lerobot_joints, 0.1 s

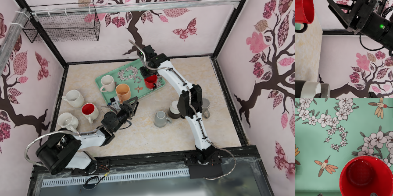R joints 29 134 133 -61 0 4, 496 -36 161, 42 23 -88, 42 -91 -3, 46. L joints -45 82 20 62 -2 -91, 286 34 191, 75 -66 -2, 2 -1 100, 44. Camera -130 -11 956, 49 -2 -87, -7 -100 -2
{"right_j1.pos": 29.0, "right_j2.pos": 133.8, "right_j3.pos": 133.2, "right_j4.pos": -60.7, "right_j5.pos": 0.2, "right_j6.pos": 3.8, "right_grip.pos": 49, "left_j1.pos": -45.0, "left_j2.pos": 82.0, "left_j3.pos": 19.7, "left_j4.pos": 61.6, "left_j5.pos": -2.4, "left_j6.pos": -91.3, "left_grip.pos": 47}

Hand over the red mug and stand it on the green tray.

{"right_j1.pos": 29.1, "right_j2.pos": 134.4, "right_j3.pos": 134.0, "right_j4.pos": -61.4, "right_j5.pos": 0.4, "right_j6.pos": 3.6, "right_grip.pos": 50, "left_j1.pos": -45.0, "left_j2.pos": 82.0, "left_j3.pos": 19.7, "left_j4.pos": 61.6, "left_j5.pos": -2.4, "left_j6.pos": -91.3, "left_grip.pos": 48}
